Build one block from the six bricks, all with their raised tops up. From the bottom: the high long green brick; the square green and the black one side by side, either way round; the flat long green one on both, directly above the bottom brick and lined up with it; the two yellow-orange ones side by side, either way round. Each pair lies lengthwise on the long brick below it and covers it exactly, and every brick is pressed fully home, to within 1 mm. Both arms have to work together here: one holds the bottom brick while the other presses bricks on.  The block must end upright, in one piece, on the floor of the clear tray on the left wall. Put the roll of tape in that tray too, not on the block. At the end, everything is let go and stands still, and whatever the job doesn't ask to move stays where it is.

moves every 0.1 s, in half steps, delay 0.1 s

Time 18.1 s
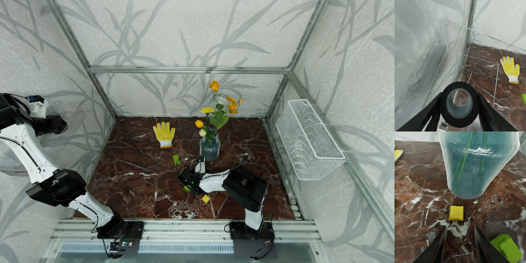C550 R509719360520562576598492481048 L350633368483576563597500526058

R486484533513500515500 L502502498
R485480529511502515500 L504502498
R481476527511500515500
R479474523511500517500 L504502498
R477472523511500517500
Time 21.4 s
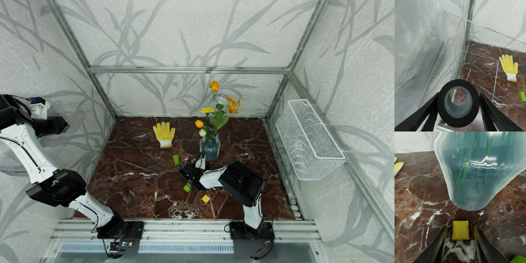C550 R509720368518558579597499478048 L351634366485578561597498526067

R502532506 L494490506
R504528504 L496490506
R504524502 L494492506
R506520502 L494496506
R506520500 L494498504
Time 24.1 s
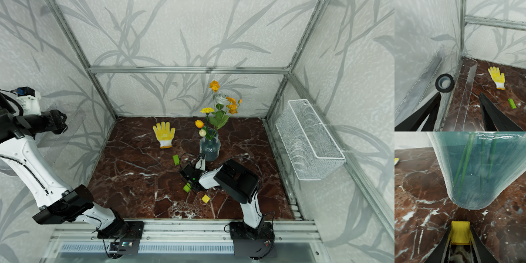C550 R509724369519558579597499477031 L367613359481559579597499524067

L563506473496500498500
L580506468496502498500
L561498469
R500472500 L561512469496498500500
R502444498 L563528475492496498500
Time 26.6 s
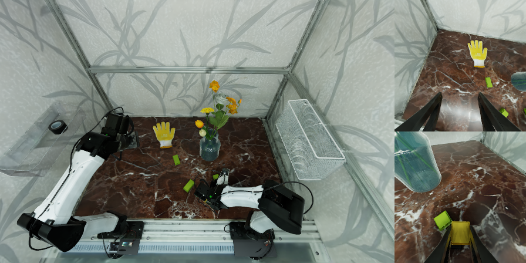C550 R537714340531561573592499462031 L424651361486577562598500522063

R562496447508512498490 L538566512494486502500
R552492460508512498490 L524556511494486504500
R541500472508510498490 L522556511494486504495
R533510481508508496490 L526554511496486504495
R533520481508506496490 L536566512494488504500
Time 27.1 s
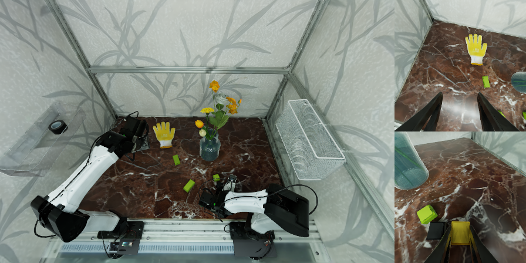C550 R545716332534561571590500457031 L433661364486580558597499525060

R523514487508504496490 L524558507494488504500
R510514496510504498490 L522556509494488504500
R502518502510502500490 L526556509496486504500
R502526504508500500490 L536568510494488504500
R502516504508500500490 L524558505494490506500
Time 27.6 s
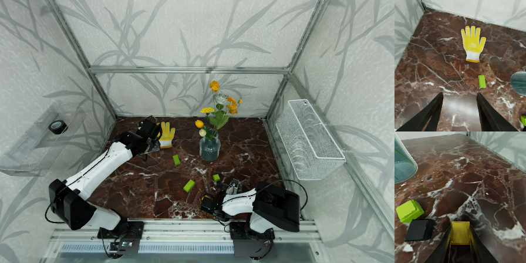C550 R548722330538560570589497454031 L443672367486584553596499528059

R498502506510500502490 L522558507494490506500
R496498504506500502490 L526556509494488504500
L536568510492490504500
L526552507494490504500
R502496498 L528546509496490502495
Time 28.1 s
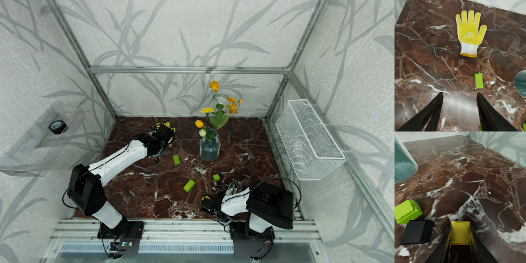C550 R548724331537559572589500454031 L451686369484587546595501531059

R502496498 L534544512496490500495
R502498498 L545554516494492500500
R504498498 L534544510496494502500
R504498498 L532546507494494500500
R504498498 L534546508496492500500
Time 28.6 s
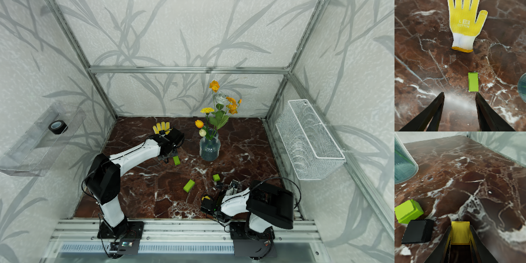C550 R548724331537558572589501454031 L459697372483590541594502534054

R504498498 L538552512494492500500
R504498500 L530546505494494502500
L516540501496496502500
L506532500
L504530500
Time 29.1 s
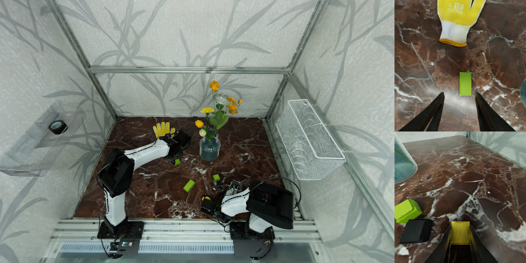C550 R548724330537558572589500454031 L466706374485591538593501536054

L500534496498496504500
L496536490496498506500
L493534488494498508500
L489532485494498508500
L489534483494498508500
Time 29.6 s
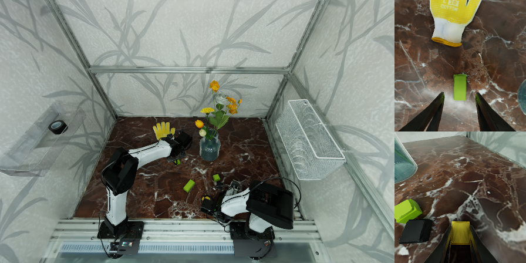C550 R548724330537558572589500454031 L469710376486591539593498537054

L489534483494498508500
L487532483494498510500
L483528481494498510500
L483522481494498510500
L481518481494500510500
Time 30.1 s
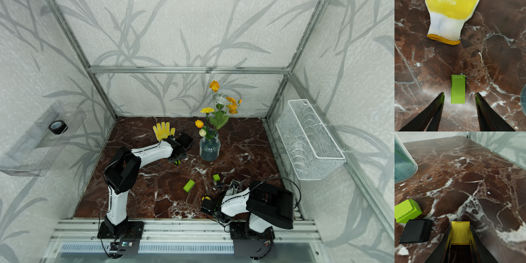C550 R548724330538558572589499454031 L470713376487591539593498537054

L481516481494500510500
L481516481494500510500
L483514483496500510500
L487508487498500508500
L488504493498500508500
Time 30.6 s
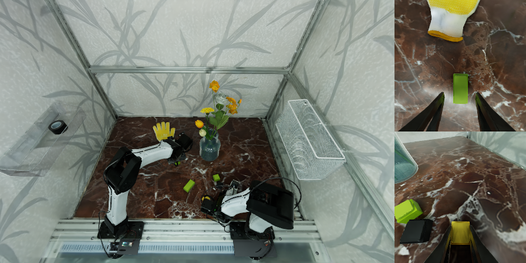C550 R548724330537558572589500454031 L469714375486592537593499537054

L490500498
L492498502
L498498504
L500498504
L502498504
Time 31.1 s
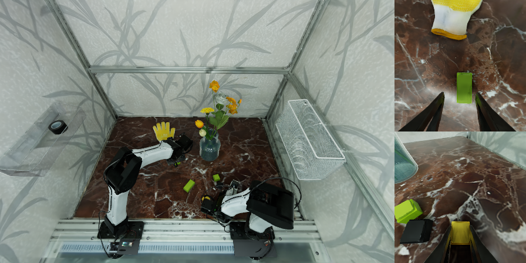C550 R548724330537558572589500454031 L467715374483592536593503537054

L504496504
L504494504
L504494504
L504494504
L504496504
L502496504
L502498502
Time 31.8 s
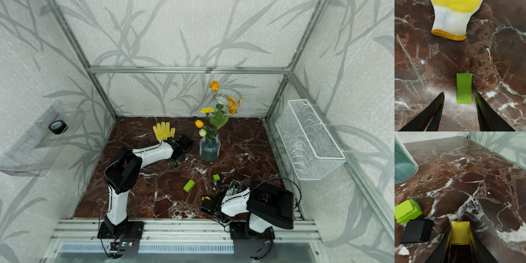C550 R548724330537558572589500454031 L468715374483591537593503537054

hold
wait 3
R500500500500500500521 L506500506
R500500500500500500521 L513498513500502498500
R500500500500500500515 L511510513
L506520504
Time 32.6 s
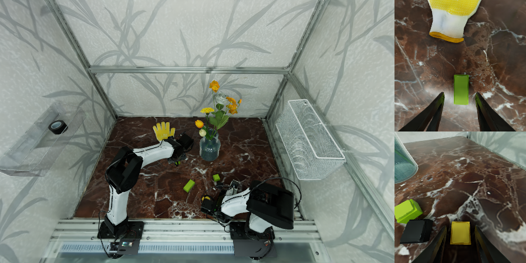C550 R548724330537558572589500454050 L469714375483591537593502537054

L500528500
L502524498
L500526496
L498528494
L496532494
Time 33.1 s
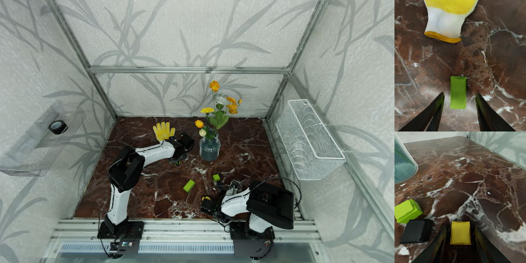C550 R548724330537558572589500454050 L470716376484591538593501537054

L496536492
L496534492
L494526492
L496520494
L496516494
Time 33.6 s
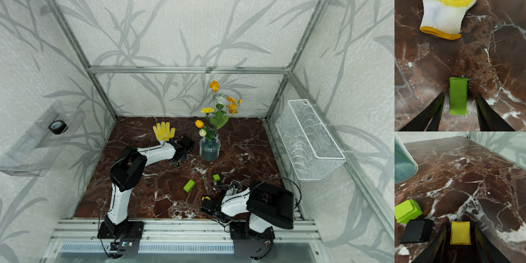C550 R548724330537558572589500454050 L470719376484591537593502537054

L496516492
L494516492
L494516492
L496512492
L500508496
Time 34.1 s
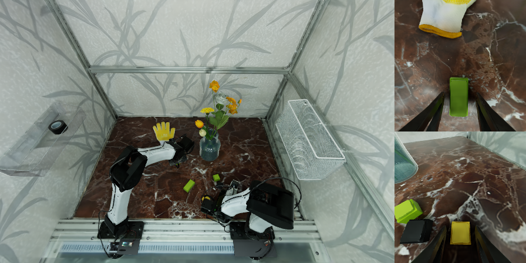C550 R548724330537558572589500454050 L469721376483591537593502537054

L502504498
hold
hold
hold
R500476500 L500502498500500500464
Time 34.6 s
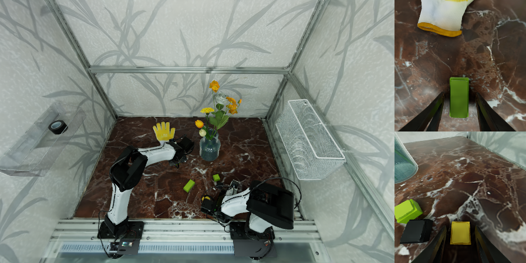C550 R548724330537558572589500454050 L469721376484591537593502536054

R500452500 L500500498500500500464
R496430502494500504500 L498500500500500500482
R494424502486500503500 L500500500500500500489
R496450500468498505500 L500500500500500500489
R496480496452496506500 L500500500500500500489
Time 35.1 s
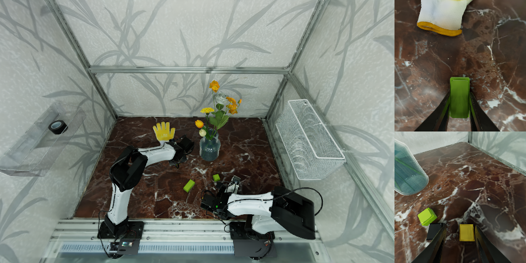C550 R546712332533560573588508454050 L469721376484592537593502536031

R490504494442494509500
R476510493439490515500
R468510493443488519500 L500470498
R466510492449486520500 L500440498
R466508490453488522500 L502410498500502500490
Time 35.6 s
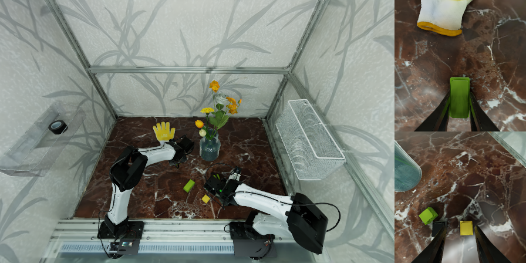C550 R545710333529580553587501451050 L469721375483592536593502536031

R470508491465488516500 L504412504
R466506492461490520500 L514408493506516496490
R464506494455490524500 L519418475506530496490
R460502500449494528495 L526440457504544496490
R454500500447492532495 L530462449502550498490
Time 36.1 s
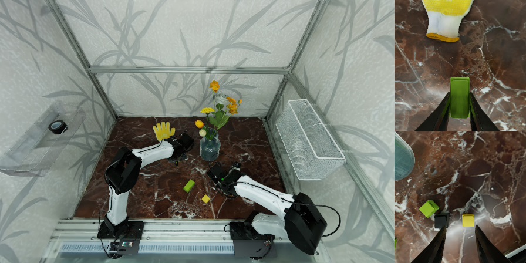C550 R543710333519593531588498452049 L470711372487592537597504526031

R452502494444490534500 L532480451502552498490
R454500492442490533500 L538484460504554494490
R454498490442490535500 L540482462506554492490
R452496490442490535500 L544478466508554490490
R454498488444492536500 L543490476511546488490
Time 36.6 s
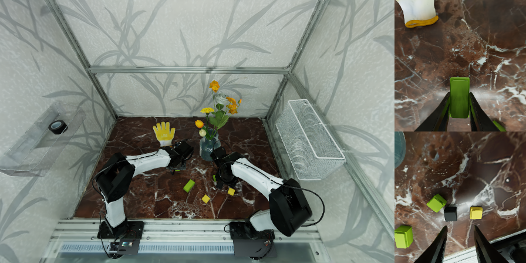C550 R538709335505600505588497453046 L473713362495593535600506497031

R457498486448492534500 L539504486509538488490
R463498484457494530500 L532510493509528488490
R469508485467496525500 L530504505509518488490
R473516485475496519500 L528498509511510488490
R476520489481498517500 L526496511508506490490
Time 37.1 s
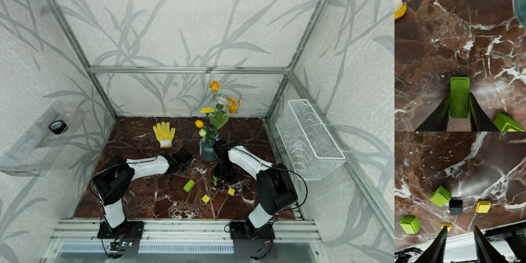C550 R534710334494598481590497456046 L475719358504593536597504478031

R478520493485500515500 L520500509506504492490
R480520497487500513500 L516504507504502494490
R480522497487500513500 L512508505504502496490
R482524497487500513500 L512508505
R482524499489502514500 L512506505
